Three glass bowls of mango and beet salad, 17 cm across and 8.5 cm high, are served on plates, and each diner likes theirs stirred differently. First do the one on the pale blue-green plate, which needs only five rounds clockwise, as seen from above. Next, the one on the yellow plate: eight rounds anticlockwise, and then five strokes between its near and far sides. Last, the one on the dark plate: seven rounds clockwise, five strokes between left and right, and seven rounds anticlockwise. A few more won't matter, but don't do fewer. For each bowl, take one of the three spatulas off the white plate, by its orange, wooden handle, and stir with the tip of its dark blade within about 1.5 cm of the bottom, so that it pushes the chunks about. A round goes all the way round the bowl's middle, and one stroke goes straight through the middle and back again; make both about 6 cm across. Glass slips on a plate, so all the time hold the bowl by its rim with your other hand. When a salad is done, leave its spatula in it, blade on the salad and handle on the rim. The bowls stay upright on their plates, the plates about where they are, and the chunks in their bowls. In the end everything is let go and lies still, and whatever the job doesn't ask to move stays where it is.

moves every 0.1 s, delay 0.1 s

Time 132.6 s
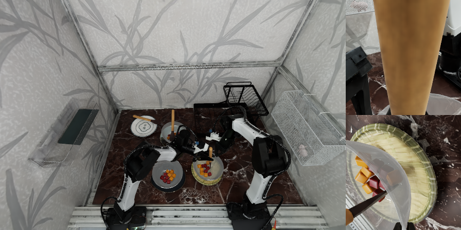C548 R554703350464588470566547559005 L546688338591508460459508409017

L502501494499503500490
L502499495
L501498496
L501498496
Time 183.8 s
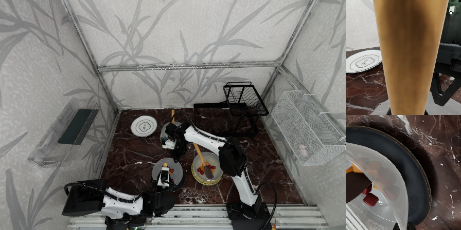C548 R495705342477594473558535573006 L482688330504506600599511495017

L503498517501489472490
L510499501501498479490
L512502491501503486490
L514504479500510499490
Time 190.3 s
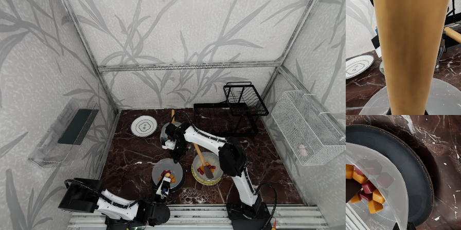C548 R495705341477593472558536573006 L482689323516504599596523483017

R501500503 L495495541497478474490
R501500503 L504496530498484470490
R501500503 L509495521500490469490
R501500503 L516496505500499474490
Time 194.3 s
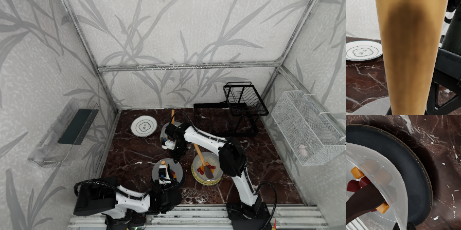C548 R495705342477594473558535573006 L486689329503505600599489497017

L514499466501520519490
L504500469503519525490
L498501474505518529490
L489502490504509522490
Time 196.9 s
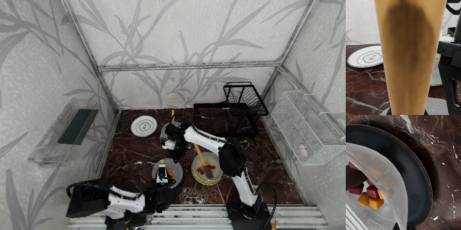C548 R495705342478594473558535574006 L480688334496506600600498504017

L518498494501503480490
L519501481501509492490
L523500472501514500490
L519501465501518511490
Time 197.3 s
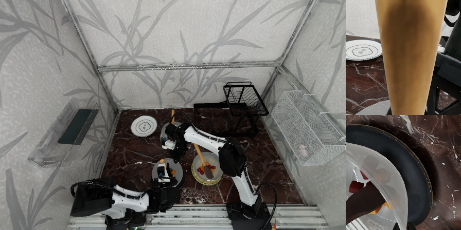C548 R495705342478594473558535574006 L485688331501506600599487500017

L512502463503519520490
L502501466505519526490
L495502471507517530490
L488501485506510525490
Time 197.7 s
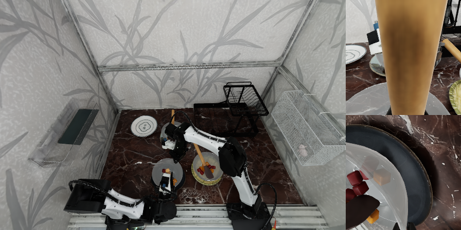C548 R495705342478594473558535574006 L488688319523506597597507476017

L485501497505503520490
L481502519502490508490
L477504535500480498490
L486504528499483494490
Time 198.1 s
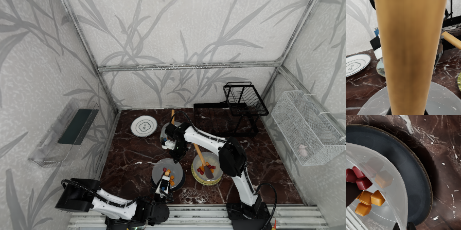C548 R495705342478594473558535574006 L482688323517505598597519483017

L500501510499493490490
L514498499498499480490
L519497499497498471490
L522495500497498469490
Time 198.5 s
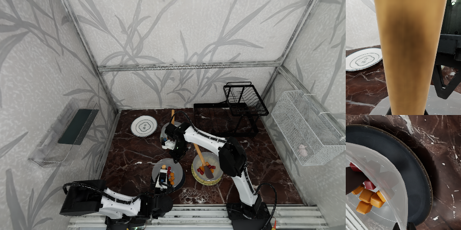C548 R495705342478594473558535574006 L481689327509506599599510490017

L520495500498498471490
L513498500499499483490
L508498499500499493490
L501497498501501507490
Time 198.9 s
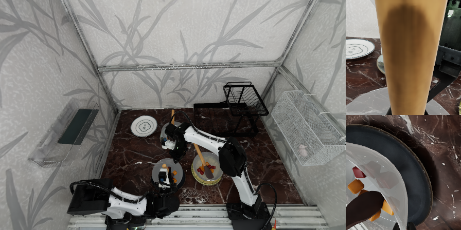C548 R495705342478594473558535574006 L486689327509506599599490492017

L495497497502502518490
L489499496503503526490
L483501495504504531490
L485503495503503526490
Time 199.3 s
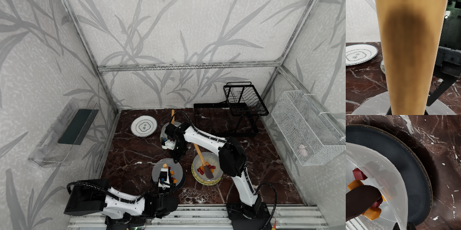C548 R495705342478594473558535574006 L483688327509506599599507490017

L489501495503503519490
L498499496501501503490
L502501498499500491490
L511500500498498478490
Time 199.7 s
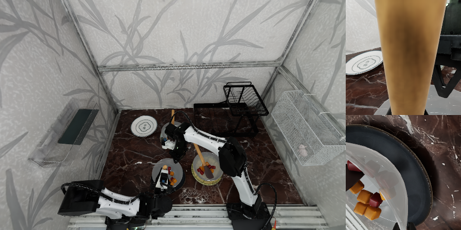C548 R495705342478594473558535574006 L481688326511506599598518489017

L517499501497497469490
L521497501498497469490
L520494502498497469490
L513494501499498481490
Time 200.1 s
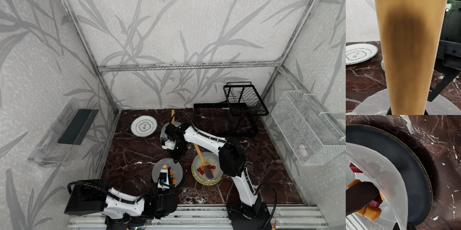C548 R495705342478594473558535574006 L485689326510506599599498490017

L507494501500498491490
L499496499501500506490
L493499499502501519490
L487499497503502527490
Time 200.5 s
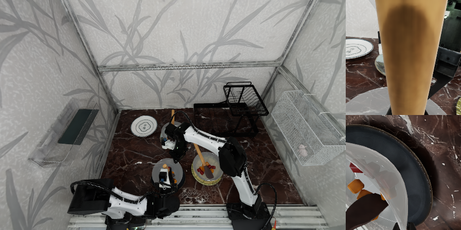C548 R495705342478594473558535574006 L487688327510506599599493491017

L482501496504503532490
L483503495503503527490
L487502496503503519490
L497501497501501503490
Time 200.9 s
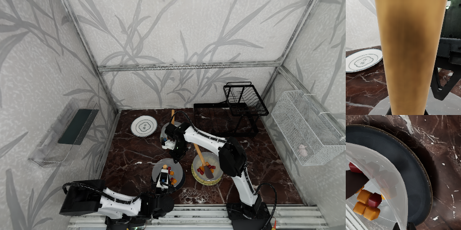C548 R495705342478594473558535574006 L481688326510506599598517489017

L503501498500500491490
L512499500498498478490
L518497501497497468490
L521494501497497466490
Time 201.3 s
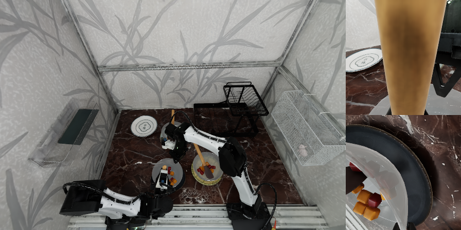C548 R495705342478594473558535574006 L482689326510506599599512489017

L520495501498497469490
L512497501499498483490
L506498501500498494490
L498497500501500507490
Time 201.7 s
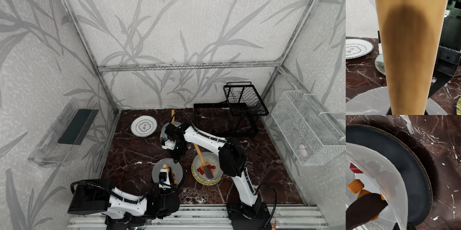C548 R495705342478594473558535574006 L487689326510506599599489491017

L493498499502501518490
L487499497503502526490
L482501496504503532490
L484503495503503527490
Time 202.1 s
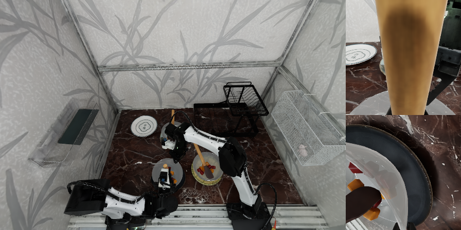C548 R495705342478594473558535574006 L484688326510506599599506490017

L488502496503503520490
L497501497501501503490
L502502498500500491490
L511499500498498477490
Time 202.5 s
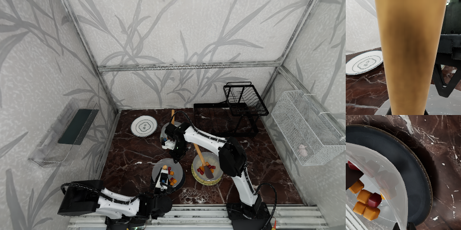C548 R495705342478594473558535574006 L481688326510506599598518489017

L517498501497497468490
L521495501497497467490
L520494501498497470490
L512497501499498483490
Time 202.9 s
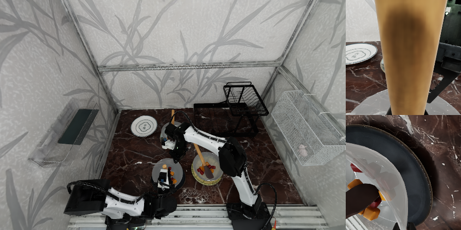C548 R495705342478594473558535574006 L486688326510506599599493490017

L506498501500498494490
L498498500501499504490
L493498499502501512490
L493498498502501511490
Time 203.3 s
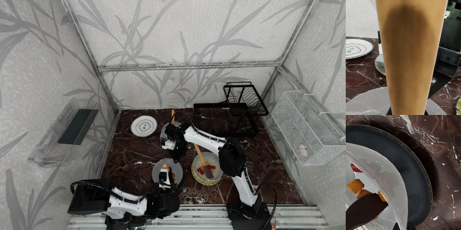C548 R495705342478594473558535574006 L487688327510506599599492491017

L494499499501500508490
L498499499501500504490
hold
hold
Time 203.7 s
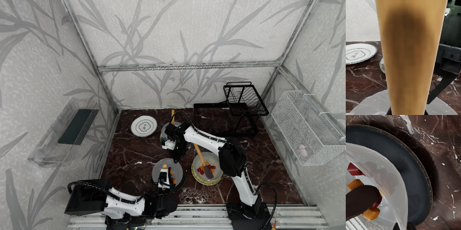C548 R495705342478594473558535574006 L485688327510506599599499490017

hold
hold
hold
hold
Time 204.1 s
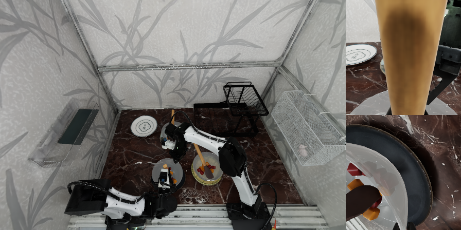C548 R495705342478594473558535574006 L485688327510506599599499490017

hold
hold
hold
L493501499501500512490
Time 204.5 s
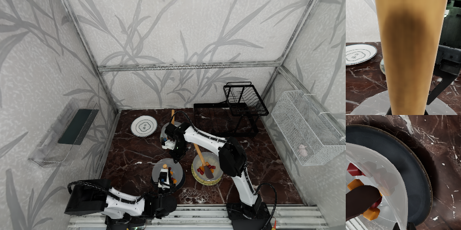C548 R495705342478594473558535574006 L485688327510506599599499490017

L487502497503502525490
L485502497503502525490
L487501496502503519490
L498498498500501502490
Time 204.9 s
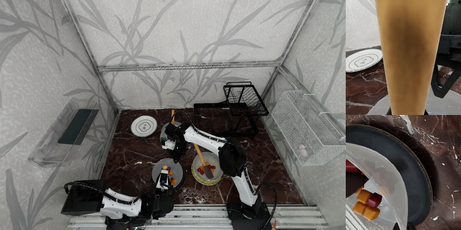C548 R495705342478594473558535574006 L481689326510505599598516489017

L504498500499500489490
L511499502498498479490
L517497503497497469490
L522494503497498467490
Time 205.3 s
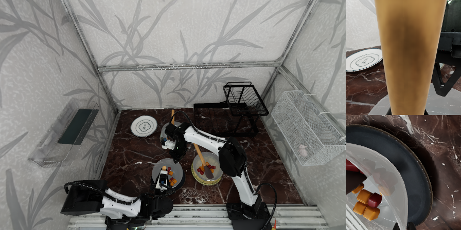C548 R495705342478594473558535574006 L481689326509505599599512490017

L523494504496498468490
L516495503497499480490
L510495503498500491490
L500500501500502509490
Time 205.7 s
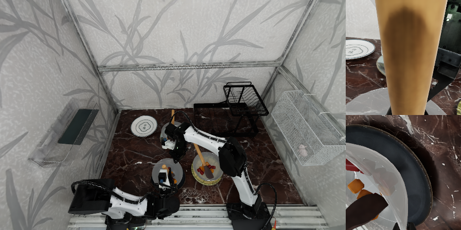C548 R495705342478594473558535574006 L487688326508505600599487493017

L494501500501503521490
L488501499502504528490
L485500498502505530490
L489499497501505523490
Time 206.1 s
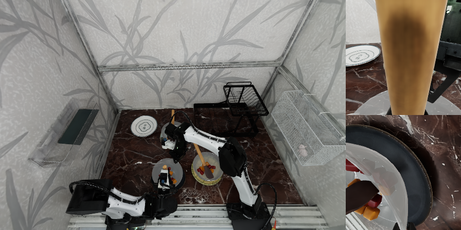C548 R495705342478594473558535574006 L483689326508505600599506492017

L493499497501504516490
L502500498499503502490
L506502500498502491490
L513501501497500479490
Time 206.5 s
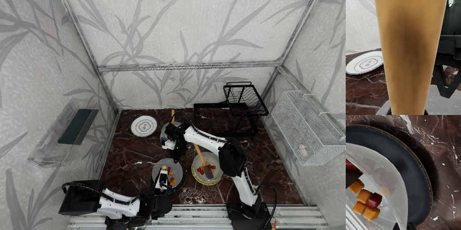C548 R495705342478594473558535574006 L480688326509504600598518490017

L520499503496499470490
L524496503496499467490
L524494503496499468490
L516496503497500481490
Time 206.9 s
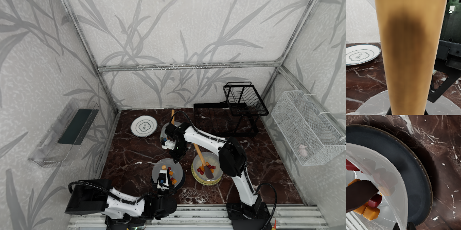C548 R495705342477594473558535574006 L485688326508505600599493492017

L511497502498501493490
L501500501500502509490
L496501500501503520490
L490501499501504528490
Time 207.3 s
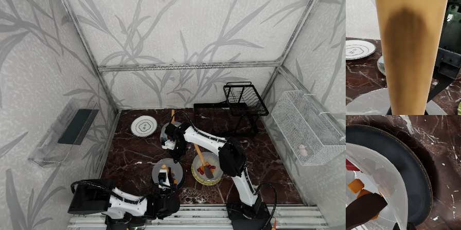C548 R495705342477594473558535574006 L486688326508505600600494492017

L486500498502505531490
L489499497501505524490
L492502497501505518490
L501501498499503503490
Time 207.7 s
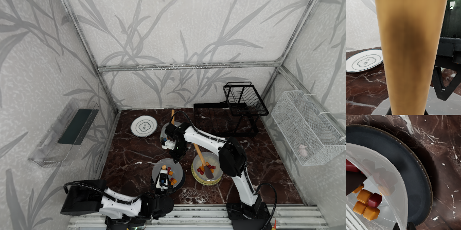C548 R495705342477594473558535574006 L480688326508504600598517491017

L507501500498502490490
L514500501497500478490
L520499503496499469490
L524495503496499467490
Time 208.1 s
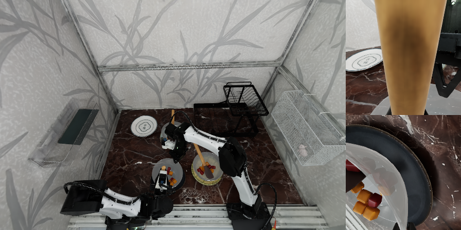C548 R495705342477594473558535574006 L482689326508505600599508491017

L524494503496500469490
L517496503497500482490
L511498502498501493490
L502499501500502509490
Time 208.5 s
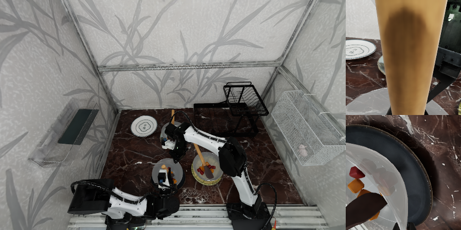C548 R495705342477594473558535574006 L486688326508505600599487493017

L496501500501503520490
L490501499501504527490
L486500498502505530490
L488499497501505524490
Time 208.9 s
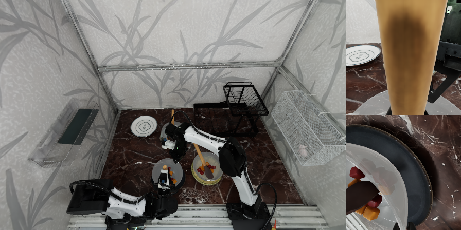C548 R495705342477594473558535574006 L483688326508504600599507492017

L492501497501505518490
L501501498499503503490
L507501500498502491490
L515500501497501478490
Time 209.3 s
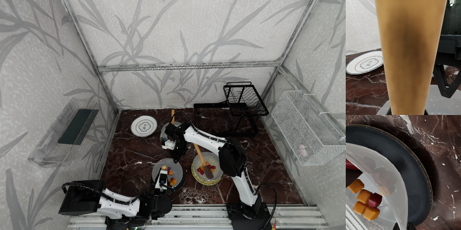C548 R495705342477594473558535574006 L480688326509504600598517491017

L521499503496499470490
L525496503496499467490
L525494503496500468490
L516497503497501482490
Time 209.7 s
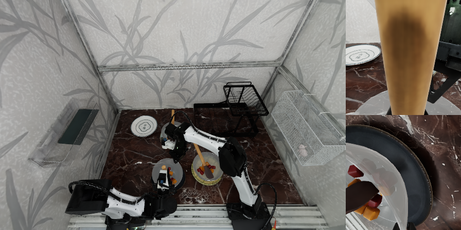C548 R495705342477594473558535574006 L485688326508504600599493493017

L510498503498501493490
L503499501499502508490
L498499500500503519490
L492499499501505527490
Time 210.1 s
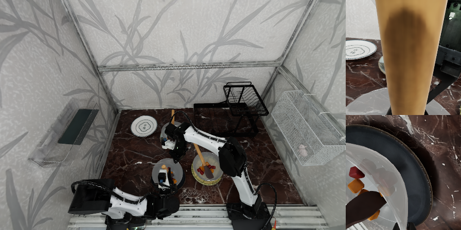C548 R495705342477594473558535574006 L485688326507505600600494493017

L487500497502505531490
L487502500501504524490
L490501503500501516490
L504500486500511508490
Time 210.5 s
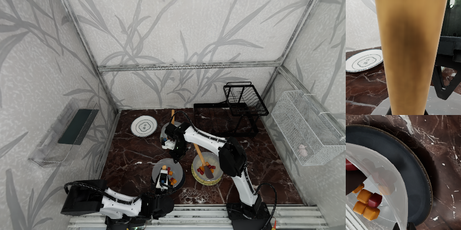C548 R495705342477594473558535574006 L481688326508504600598516491017

L516500468500521504490
L522502468498520495490
L524501478496513486490
L519500500493500477490
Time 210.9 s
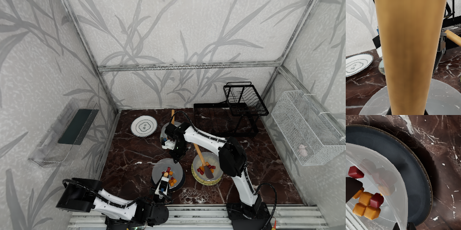C548 R495705342477594473558535574006 L484689318524504597595517475017

L518497511492493469490
L513494523493487467490
L506494531494484469490
L498494532497485480490
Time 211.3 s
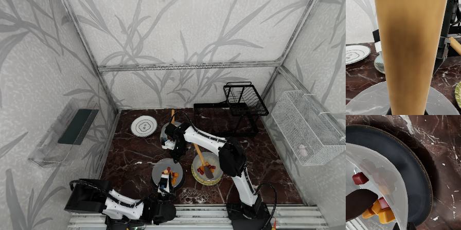C548 R495705342477594473558535574006 L486689322514505599599498486017

L493495531498486491490
L496498519499493497490
L502497510499498498490
L507498503
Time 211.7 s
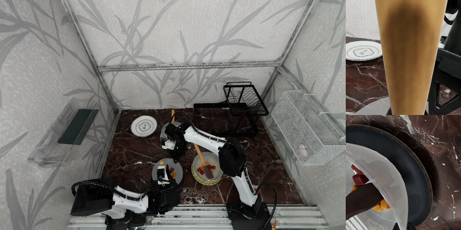C548 R495705342477594473558535574006 L483688331499505600599488502017

L506498502
L506499502
L506499502
L505499502
